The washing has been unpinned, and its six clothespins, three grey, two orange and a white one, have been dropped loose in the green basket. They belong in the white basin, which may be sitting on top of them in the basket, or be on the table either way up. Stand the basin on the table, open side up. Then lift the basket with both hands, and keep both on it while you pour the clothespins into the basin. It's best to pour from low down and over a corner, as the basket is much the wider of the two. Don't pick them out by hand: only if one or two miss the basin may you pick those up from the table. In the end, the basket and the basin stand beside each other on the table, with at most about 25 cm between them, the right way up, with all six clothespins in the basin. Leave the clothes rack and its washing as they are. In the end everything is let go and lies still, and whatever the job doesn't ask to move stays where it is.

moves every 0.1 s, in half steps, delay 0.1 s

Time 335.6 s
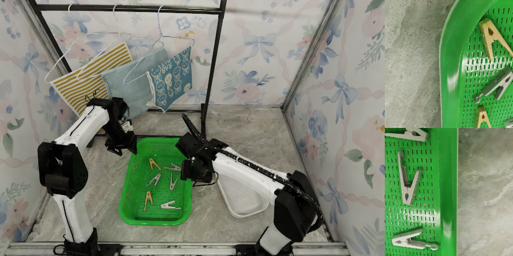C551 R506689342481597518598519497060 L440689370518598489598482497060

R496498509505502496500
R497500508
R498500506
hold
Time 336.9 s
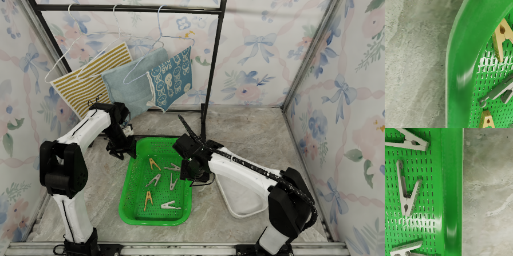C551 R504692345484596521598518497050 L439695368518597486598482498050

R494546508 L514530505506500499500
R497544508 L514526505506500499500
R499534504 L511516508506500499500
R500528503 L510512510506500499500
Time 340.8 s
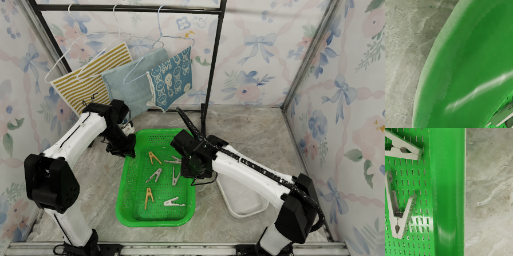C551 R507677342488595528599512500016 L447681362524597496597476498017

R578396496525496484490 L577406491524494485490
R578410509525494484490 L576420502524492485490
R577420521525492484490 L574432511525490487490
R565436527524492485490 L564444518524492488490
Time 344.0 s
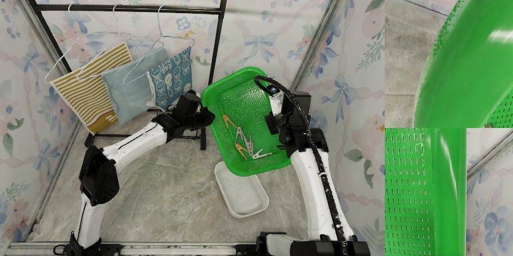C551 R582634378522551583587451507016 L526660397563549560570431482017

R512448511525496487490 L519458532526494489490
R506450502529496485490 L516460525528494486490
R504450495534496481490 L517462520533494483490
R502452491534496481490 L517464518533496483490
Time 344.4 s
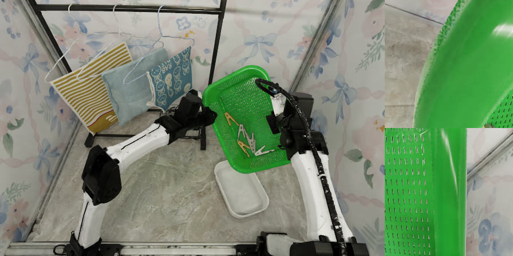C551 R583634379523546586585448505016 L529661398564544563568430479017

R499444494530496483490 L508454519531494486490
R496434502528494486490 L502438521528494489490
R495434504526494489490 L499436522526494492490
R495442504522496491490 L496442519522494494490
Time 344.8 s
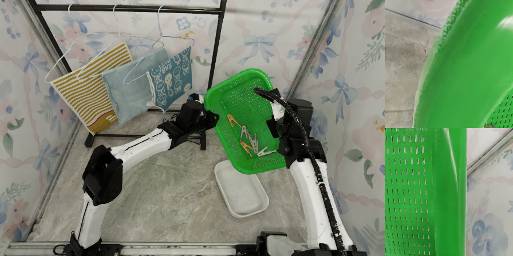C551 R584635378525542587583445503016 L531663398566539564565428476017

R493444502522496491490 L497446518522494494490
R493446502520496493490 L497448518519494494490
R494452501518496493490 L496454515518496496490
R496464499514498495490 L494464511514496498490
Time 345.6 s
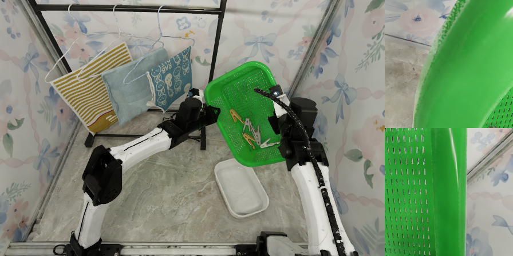C551 R584627378525532591581441498016 L531655401566529569563428470017

R498506503 L493508500
R498506503 L496508499
R499506502 L496510499
R499506502 L496510499
R499506502 L496510499
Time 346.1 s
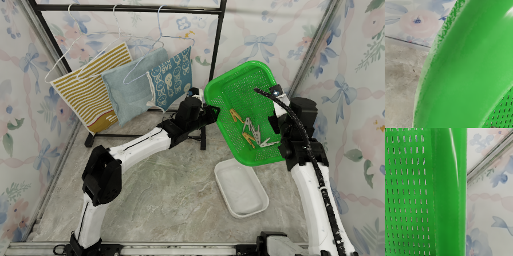C551 R584627378525531592581441498016 L531655401566529569563429470017

R499506502 L497510500
R499504502 L497510500
R499504502 L497510500
R500504503 L499510502
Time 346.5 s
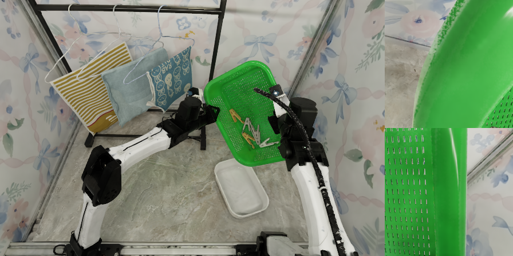C551 R583627378525531592581442498016 L531655401566530569564429470017

L500508500
L500508500
L500506500
L500504500
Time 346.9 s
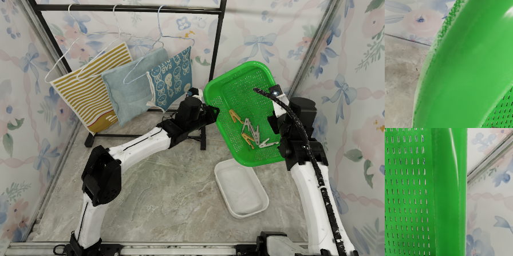C551 R583628378524532592581442499016 L530656401565531569564429471017

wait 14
R494500485505500496490 L498506493508502496490
R486500472513500492490 L494508485514502491490
R481506456520500490490 L491512478521502488490
R481500448527502488490 L495504476528502486490
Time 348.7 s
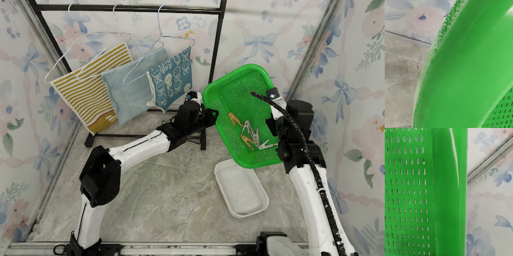C551 R582630376525531592580440499016 L530659399566529570563428471017

R481494448531500486490 L494496481532502484490
R478494453534500485490 L492492484535500484490
R479494459531500486490 L488492486534498485490
R479494462530500487490 L485490486531498486490
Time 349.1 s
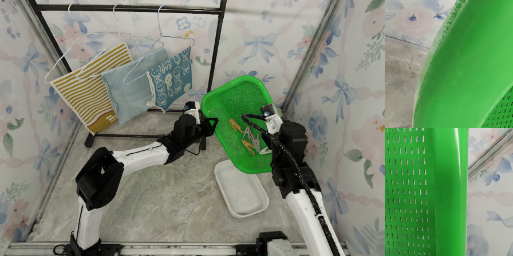C551 R579633369528521594575435492016 L529663395568519571557427464017

R478494466528498489490 L484488488530498487490
R480496467527500491490 L484488488527498491490
R481494468524500491490 L484486488524498491490
R481494468522500491490 L485488486524498491490
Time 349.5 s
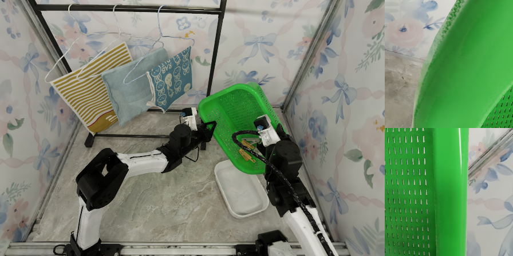C551 R575634362528506596570431484016 L527664392569504572552428454017

R483494470519500492490 L486490485522498491490
R483496470519500492490 L486492482522498491490
R483500470518500493490 L486494482520498493490
R483502470518500493490 L486496482520498493490
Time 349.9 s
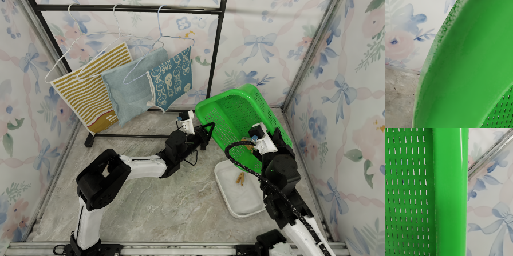C551 R572633357528497596567429478016 L526663389569494573549429449017

R484504468518502493490 L488498483520500493490
R484506468518502493490 L489500482519500492490
R484506468518502493490 L488506483518500493490
R486510472515502494490 L489512484515500494490
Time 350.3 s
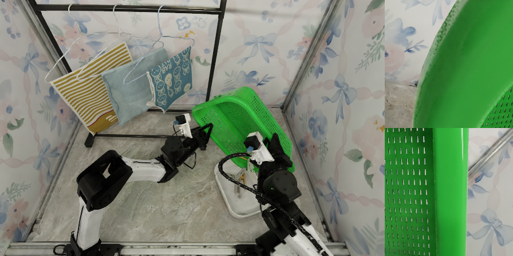C551 R568632350527485595563428471016 L523660386568483572545433441017

R492512481510502497490 L494518488511500496490
R495516484508502496490 L496522489508500496490
R494518485507502498490 L497522490508500496490
R495520484507502498490 L496524489507500498490
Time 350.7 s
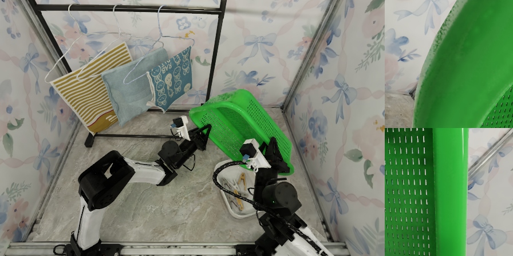C551 R566631347526477594561428466016 L522659383566475571543435437017

R498518489 L498524493506500499490
R497518490506502499490 L498524493506500499490
R497520490506502499490 L498524493506500499490
R496522489506502499490 L495528494507500498490
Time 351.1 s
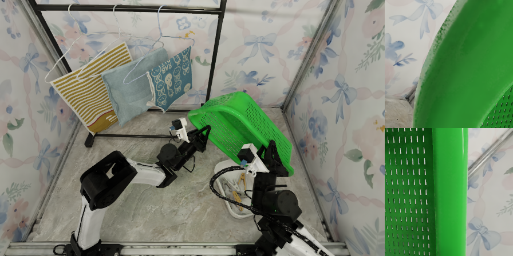C551 R564631344525473593559428463016 L521658382566471569541437434017

R496522492 L496528495
R500520497 L497526498
R500518503 L497524500
R501518506 L499526502
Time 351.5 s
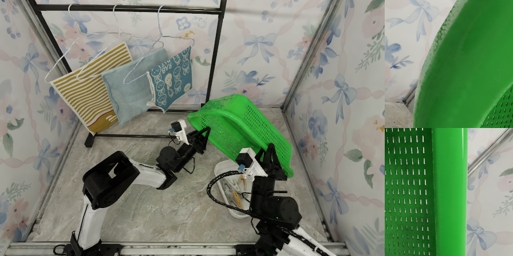C551 R563631342525470592557428461016 L521659381565468569540438433017

R501520506 L498526503
R501522506 L498528503
R501518506 L499524502
R501512506 L499518502
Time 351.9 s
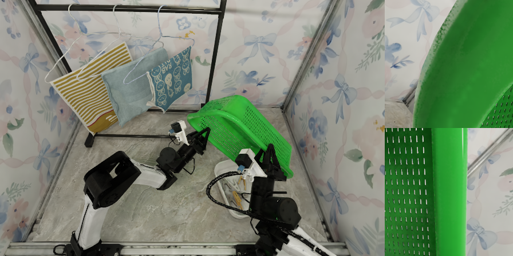C551 R563633342525471592557428461016 L521660381565468569540437433017

R500506503 L499510502
L500506500
hold
hold
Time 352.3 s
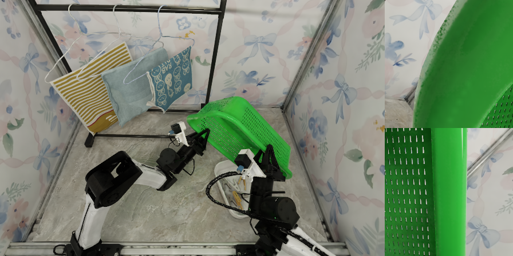C551 R563634342525471592558428462016 L520662381565469569540437434017

hold
hold
hold
R505496506499498502490 L505500504499502504490
R511494516495498504490 L507498508495502506490
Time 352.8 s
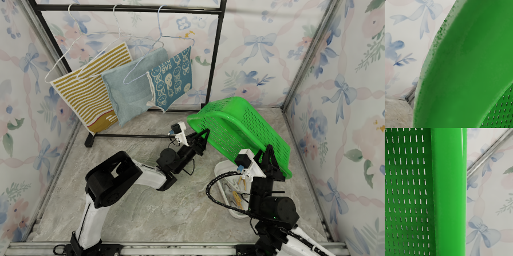C551 R563634343525472592558428462016 L520662381565469569540437434017

R518490529490500507490 L514498515490502510490
R523482535483500510490 L520492520484504511490
R531478549478500513490 L528490529478504516490
R538480559474500518490 L530490533472504521490
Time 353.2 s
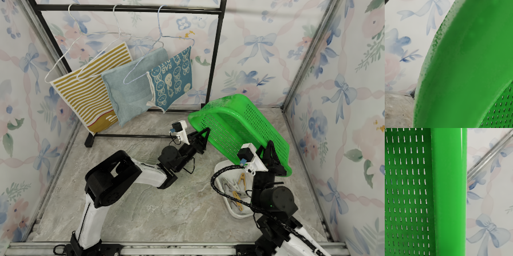C551 R566635348525478594561428467016 L521663384565474571542435437017

R543486565470500523490 L532494537466504525490
R545494569468500523490 L531498539464504528490
R543488563469500524490 L529490537464504528490
R539480557472500521490 L526480532465502526490
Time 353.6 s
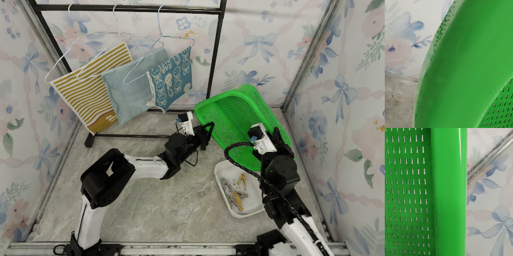C551 R573634360527497596567429479017 L526664391568491573548430447016

R531466551474498521490 L521466528469502524490
R528460549476498519490 L515456526472500524490
R524462548477498518490 L512452524472500524490
R521466546477498518490 L509454522472500524490
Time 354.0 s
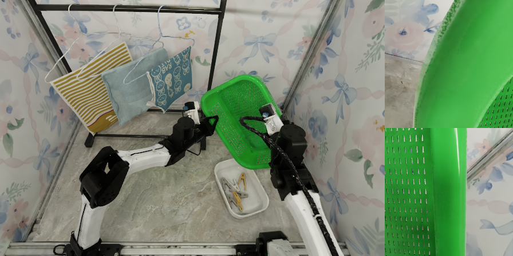C551 R580631370527516595574434490016 L530660397568510572554427458016

R517480543474498518490 L506470519469500524490
R516496542470498517490 L505488516465502523490
R492514521463502519490 L484508495459504524490
R467526500459504521490 L461520475455506526490
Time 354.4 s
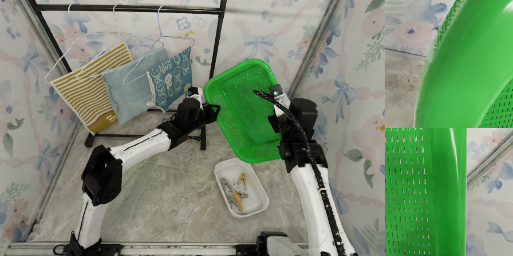C551 R584626379525529592581441497016 L531653402566525571562429467016

R449530471462506521490 L438522453455508526490
R434524455466508522490 L421510438459508527490
R436510452474506518490 L423496439469504524490
R433508449478504516490 L420496437472502521490
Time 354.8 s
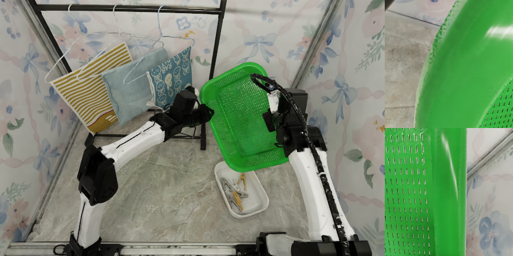C551 R578631378524549584587451504016 L524656398565545561568431478016

R431518445475502516490 L421506432472502521490
R432526444475502516490 L422512431470502523490
R431526443477502518490 L420510430473502522490
R430526440480502517490 L419508428473500522490
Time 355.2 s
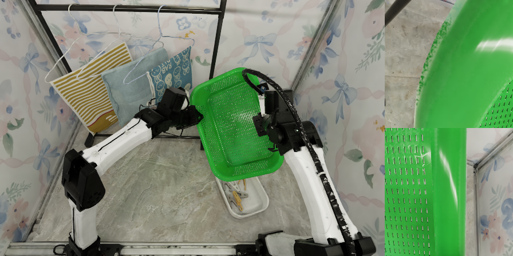C551 R569634371521560577591460506016 L513656391562558553574435483016

R430524440480502517490 L419508428474500521490
R427526440480500517490 L419506428476500522490
R427526440480502517490 L419508428476500522490
R429528441481500516490 L419510431476500522490
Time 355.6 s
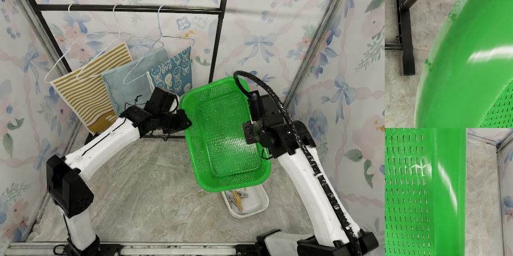C551 R559638363517569570595470507016 L501657382557568546580442487016

R426530442481502516490 L419512431476500522490
R425534440481502516490 L418516433476500522490
R427532444481502516490 L421516435474500521490
R427534447481502516490 L421518438474500521490
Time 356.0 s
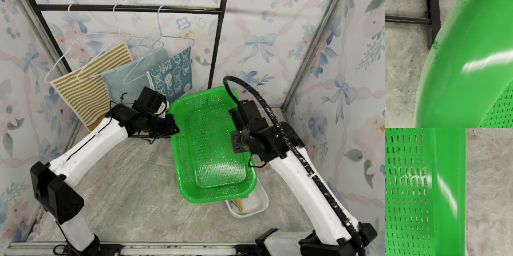C551 R548644355511577563598480507016 L489658374551578538586449490016

R423536449479502514490 L419520441474500521490
R425536450479500514490 L419522441476500519490
R419538454479500514490 L415524443473500519490
R419538454478502513490 L417524444473500519490
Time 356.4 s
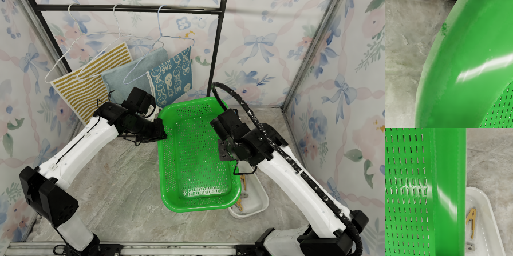C551 R538650349506583555599489505016 L478660369545585529589456492016

R423536456479502514490 L420524450474500518490
R422540461478502513490 L421528452474500518490
R422544464478502513490 L421532455474500518490
R424546468479500512490 L423532459474500518490
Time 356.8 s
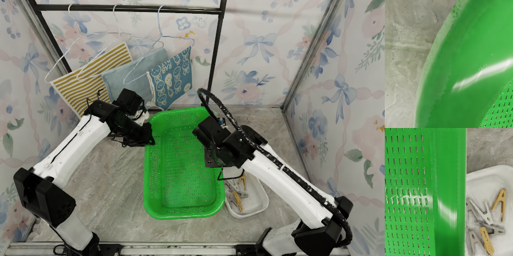C551 R526656344501589546600497503016 L466665364539590518592462494016

R424552475480500513490 L426538469475500516490
R427560480480502513490 L428546476475502516490
R433564482480502513490 L434550481475502516490
R436570489479502512490 L442558487475504516490
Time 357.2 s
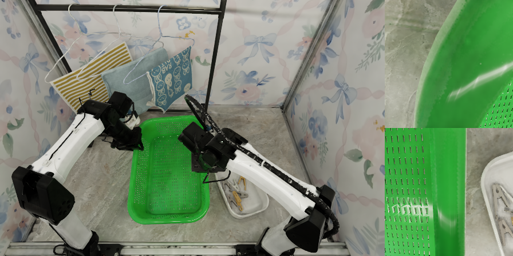C551 R516664342495592538600504501016 L455670363532594509595468495016

R438572496480502513490 L444560491475502516490
R443570499482502511490 L449556494478502516490
R450574507484500511490 L454560501479502514490
R458578513484500511490 L462564507479500514490
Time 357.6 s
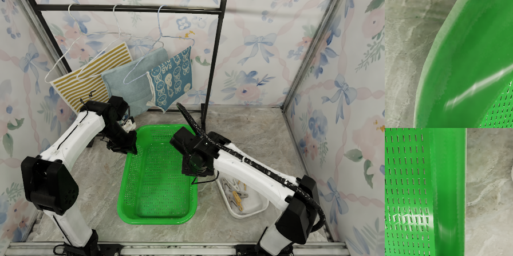C551 R507676343491595529599510498016 L447680364527596499596473495016

R464576515486498509490 L467562510482498514490
R475572513490496507490 L480562507486496509490
R483562512495494504490 L485554504491496508490
R490552507498494503490 L491544498492496507490
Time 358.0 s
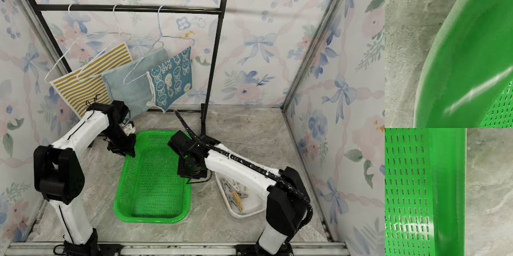C551 R503688346487596523599515496016 L443691368523597492597477496016

R492542507 L494536501495496506490
R494530505 L496526499495494504490
R493526502 L496524495495494504490
R493522500 L496520492495496504490
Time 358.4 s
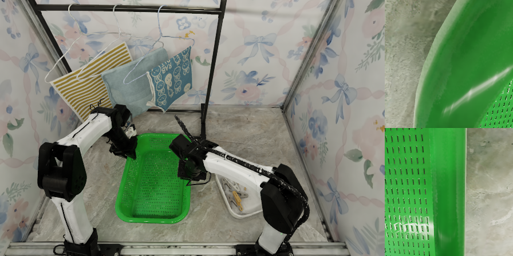C551 R503694347486596522599516496016 L443697369521597492597478496016

R494522498 L496520489495496504490
R494522498 L496520489495496504490
R494522498 L496520489495496504490
R494520498 L497520490495496504490
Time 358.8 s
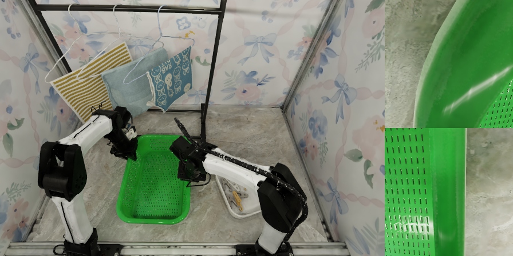C551 R502698347486596522599516496016 L442700369522597492597478496016

R495516496 L497514490493496502490
R495510496 L498510489493496502490
R496506495 L497504488492496504490
R496504495 L498502486492496504490
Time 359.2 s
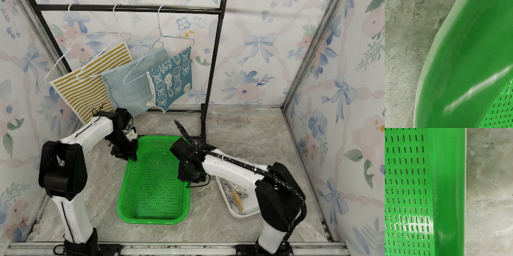C551 R502700348485596523599516496016 L442702370522597492597478496016

R496504495 L498502486492496504490
R496502495 L498502486492496504490
R496502495 L497500488495496504490
R496502495 L497500490495496504490
R498502496 L497500490495496504490
L499500492496496502490
L498500493
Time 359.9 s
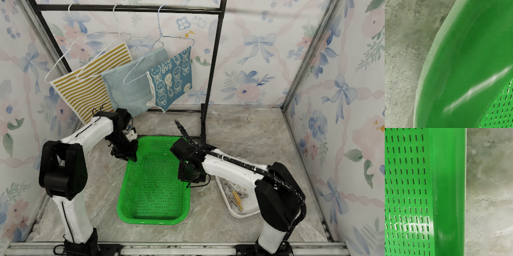C551 R502700347485596522599516496016 L442702369521597491598478496016

L499500494
L499500494
L499500494
L499500494
L501500496
L501500496
L501500496
L501500496
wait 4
R502498501501500498540 L500498497499498502539
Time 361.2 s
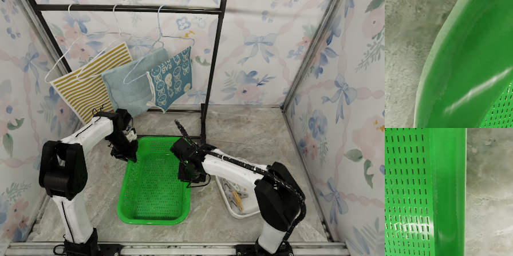C551 R502700347485597521599516496016 L442703369521597491598479497016

R502498501501500498540 L500498497499498502539
R500498500500502500529 L502496501501502498529
L504494511504508491500
R498500496 L506494512506510489500
